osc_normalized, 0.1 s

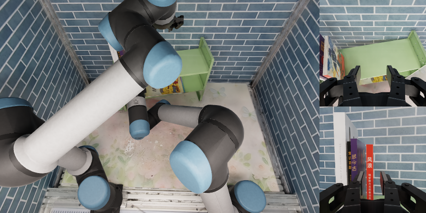R 471 172 417, 97 18 17, 18 -98 0, 26. L 478 39 612, 65 0 -76, 0 -100 0, 42. Camera -113 29 1000, 55 3 -83, 2 -100 -2

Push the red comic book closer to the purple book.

[-0.006, -0.001, 0.002, 0.000, 0.000, 0.000, 0.39, 0.000, 0.000, 0.000, 0.000, 0.000, 0.000, 0.00]
